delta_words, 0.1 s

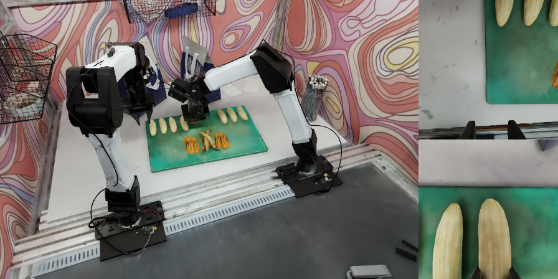R -65 660 854, -9 86 50, 97 -4 24, 24. L -229 551 705, 1 100 0, 97 -1 25, 30. Camera 709, -1 67 74, 100 1 0

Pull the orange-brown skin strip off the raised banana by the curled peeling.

R left 3 down 15 tipnear 2 cw 1 tipleft 2 close 1 L open 1
